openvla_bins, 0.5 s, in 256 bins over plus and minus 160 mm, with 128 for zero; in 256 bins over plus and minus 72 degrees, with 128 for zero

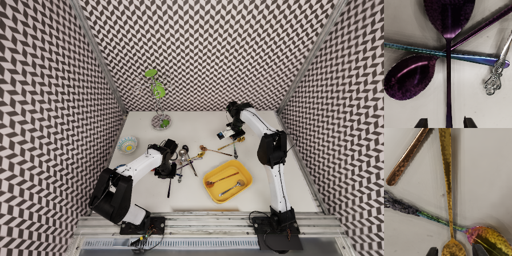R 245 58 973, 0 62 78, -43 -71 56, 29. L -122 254 841, 5 63 77, 100 2 -8, 28. Camera 871, -1 -63 -78

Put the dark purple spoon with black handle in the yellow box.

128 128 128 128 128 128 77 126 153 147 127 127 129 76
